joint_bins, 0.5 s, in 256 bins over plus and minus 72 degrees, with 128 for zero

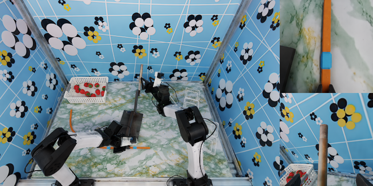R joints 19 122 74 54 -11 28, 564 -79 231, 87 49 9, 48 -76 -44, 72. L joints -40 97 40 -8 26 44, 204 38 14, 0 -57 -82, -100 0 1, 10. Camera -91 -39 909, 62 0 -78, 0 -100 -1

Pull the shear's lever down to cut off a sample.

128 128 128 128 128 128 194 152 111 133 109 163 149 18
